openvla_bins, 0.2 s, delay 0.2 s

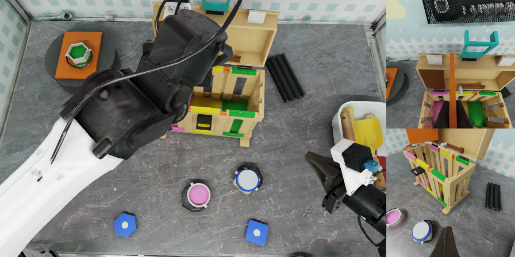R 234 60 529, -55 -56 62, 80 -58 18, 0. L -13 -147 467, 10 -63 77, 99 8 -7, 6. Camera 729, -1 -33 -94

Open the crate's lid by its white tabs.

128 128 128 128 128 128 0 128 128 128 128 128 129 0
